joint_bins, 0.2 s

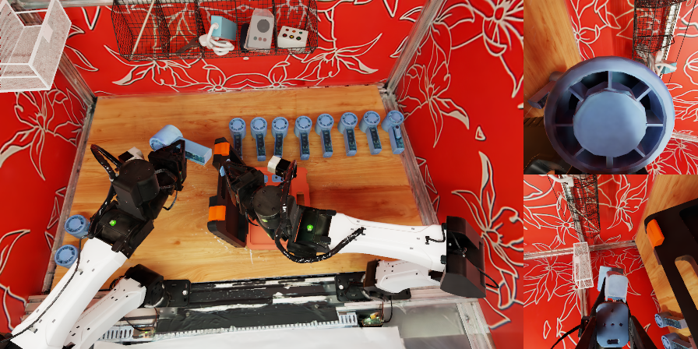R joints 72 78 56 12 34 101, 222 70 297, 79 60 -15, -17 -3 -99, 27. L joints -27 46 40 -10 -12 -91, 296 190 277, 93 -25 -26, 25 -9 96, 29. Camera -103 5 888, 47 -1 -88, -3 -100 0

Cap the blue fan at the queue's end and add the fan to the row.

127 133 131 129 127 129 54 127 128 126 131 131 128 0
